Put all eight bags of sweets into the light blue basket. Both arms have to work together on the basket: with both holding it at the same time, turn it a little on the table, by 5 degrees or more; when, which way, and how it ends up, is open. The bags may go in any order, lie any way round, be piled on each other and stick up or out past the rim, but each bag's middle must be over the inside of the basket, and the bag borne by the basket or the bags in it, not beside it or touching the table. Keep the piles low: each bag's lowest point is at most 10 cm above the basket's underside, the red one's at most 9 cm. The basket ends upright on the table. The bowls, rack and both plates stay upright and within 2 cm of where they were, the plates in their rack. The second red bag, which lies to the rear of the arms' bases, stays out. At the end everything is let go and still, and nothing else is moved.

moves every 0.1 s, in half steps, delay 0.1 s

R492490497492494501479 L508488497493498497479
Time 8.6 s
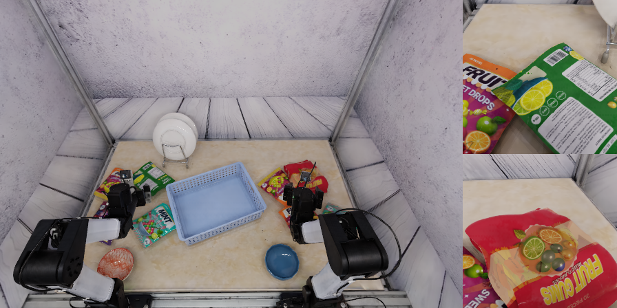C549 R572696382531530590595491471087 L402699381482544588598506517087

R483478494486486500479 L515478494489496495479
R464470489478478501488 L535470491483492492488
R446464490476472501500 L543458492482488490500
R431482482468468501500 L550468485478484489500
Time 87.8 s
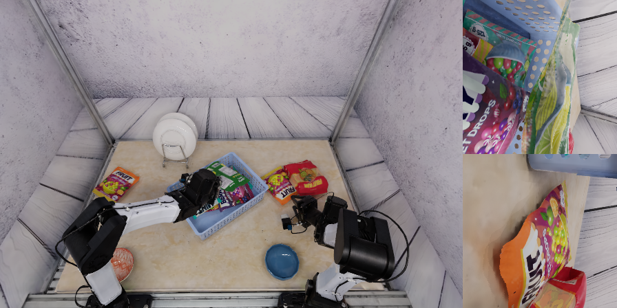C549 R560707371455544578483410540046 L486688383534549580521413545017

R503496504 L502482502
hold
L500506498
R500504498 L500508498
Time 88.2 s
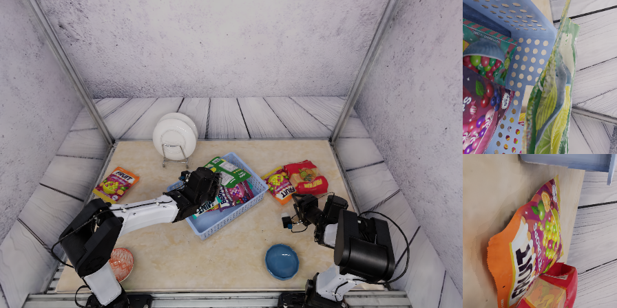C549 R560706371455543579482410539046 L486684383535546582518411542017

R500504498 L500508498
L498508498
R500504498 L500508498
L500508498
L498508498
L498508498
L498508498
L500508498
L498508498
L498506498
L498508498
R497518505 L502518500
R493536509 L502530502496502503490
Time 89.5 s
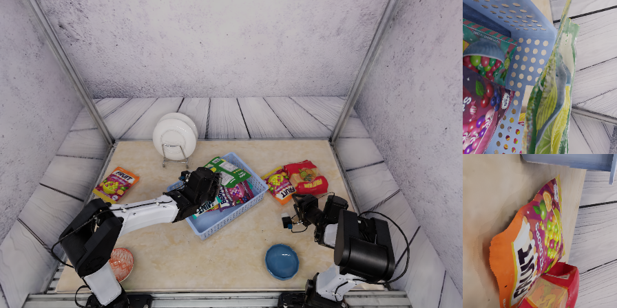C549 R560707371455543578482410540046 L486684383535546582518411542017

R492542513 L505540503
R492532517506502499500 L507552505
R491512520510502499500 L511558507
R493504519512502498500 L511560505
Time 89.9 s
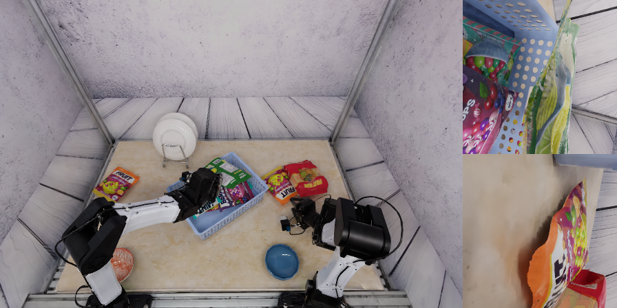C549 R559715372455546577483411543046 L487687384535547581519412543017

R495498519510502499500 L511556507
R494500517508502499500 L511552507
R493500519506500499500 L509550507
R491504521 L509552507
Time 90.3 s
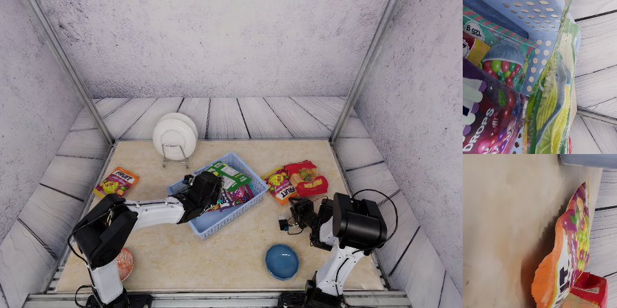C549 R559716373455544578482410540046 L488694385534548581520412543017

R486506530 L509552505
R483510535502502502500 L511554505
R479510537 L509548505
R481510535 L507542503
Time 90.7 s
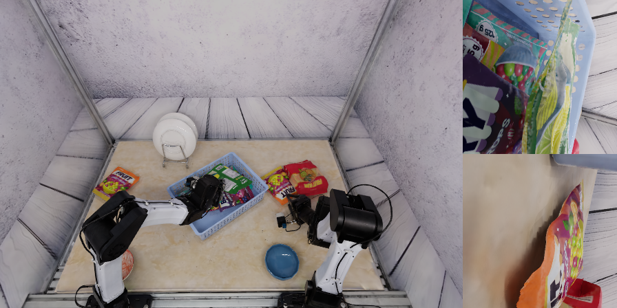C549 R556716379454541579481409536046 L489700386534548581520412543017

R484510531496504503500 L506536501
R487510524494506503500 L504530501
R491512520494504501500 L504530499
R488512518494504501500 L504532499
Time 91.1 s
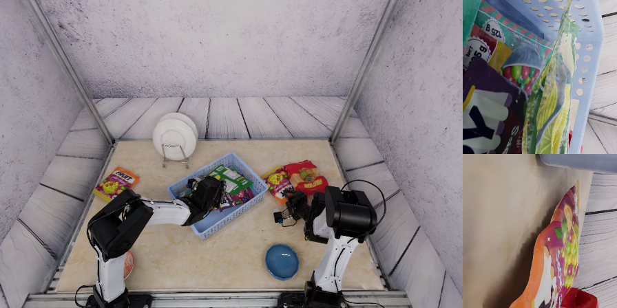C549 R554716383455540580482408536046 L489702387535547581519412543017

R489512520494502501500 L504532499
R489512520494502501500 L502534498
R488512518494502503500 L502532498
R490512512494502503500 L502528498
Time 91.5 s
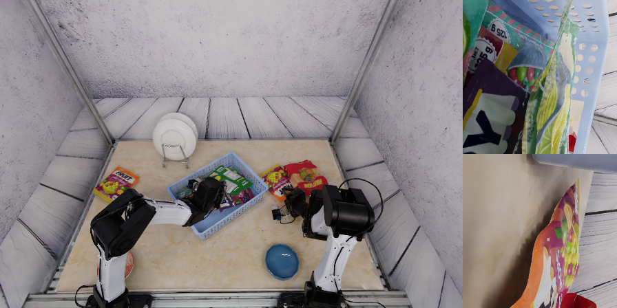C549 R553716386455540580482408536046 L490704387535547581519412543017

R491512507494502503500 L502526498
R492512503494502501500 L501526496
R494512503494502501500 L501524496
R494512501494502501500 L501524496
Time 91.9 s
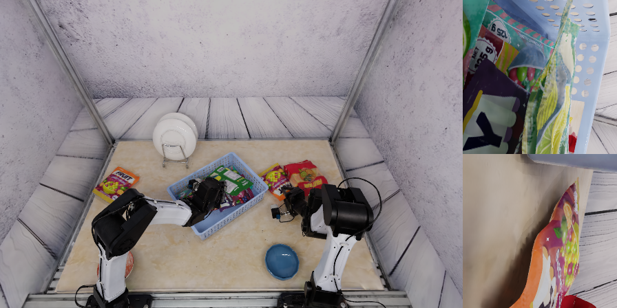C549 R553716386455540580482408536046 L490704388535547581519411542017

R494512501494502501500 L501524496
R494512501 L499522496
R496512499 L499516496
R499512496 L499512496
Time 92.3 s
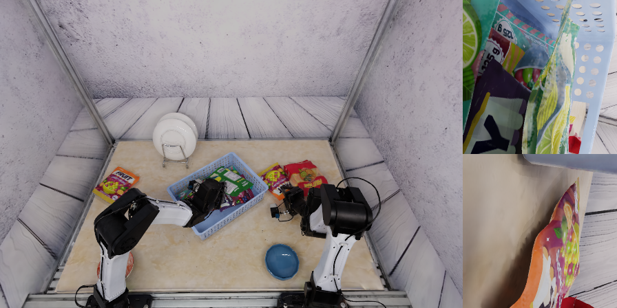C549 R552716387455540580482409536046 L490706388535546581519411542017

R499512494 L499510496
R499510494 L499510496
R499510494 L499508496
R499510494 L499508496
R499510494 L499508496
R499510494 L499508496
R499510494 L499506496
R499510494 L500506498
R499510494 L500506498
R499510494 L500506498
R499510494 L498504498
R499510494 L498504498
R499510494 L498504498
R499510494 L498504498
R499510494 L500504498
R499510494 L498504498
R499510494 L498504498
R499510494496500501460 L500504498496500503530
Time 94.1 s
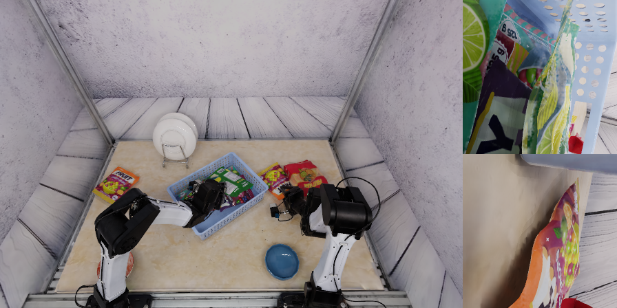C549 R552716387455540580483409536046 L490706387535547581519411542017

R499510494496500501460 L498504498496500503530
R498496498502500500474 L500504498496500503523
R500492500502498500486 L497510496
R500494498502498498486 L497510496
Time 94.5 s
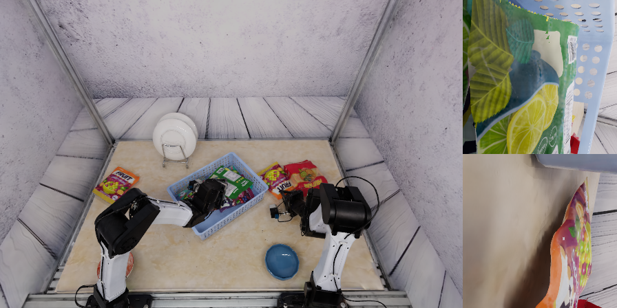C549 R552718387456542579484410539015 L490706388535546582518411542045

R500494498502498498486 L497508496
R500494498 L497508496
R500496498 L497508496
R500496498 L490488483
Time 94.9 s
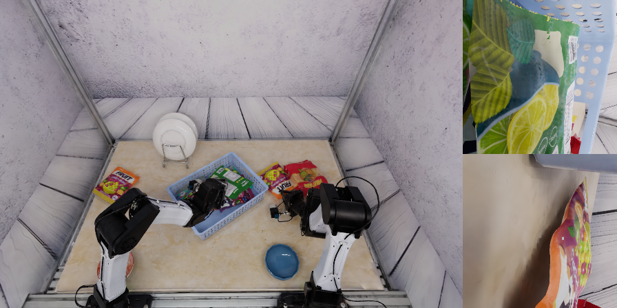C549 R552718387456542579484409539015 L490706388535546581519411542045

L480464473
L460448471495504511500
L444438476495508519500
L439434495496512529500
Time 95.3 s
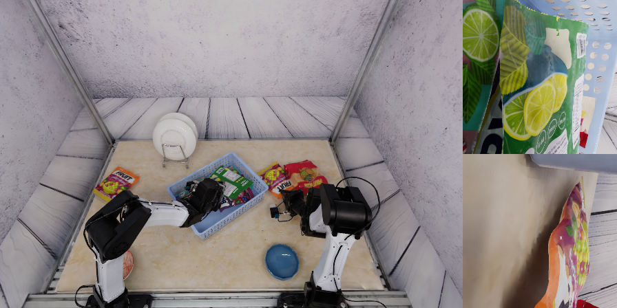C549 R552717387456542579483409539014 L486704382534555576526417549045

L435434513499516535500
L433444524499518538500
L439446529500522540500
L441446529500524542500
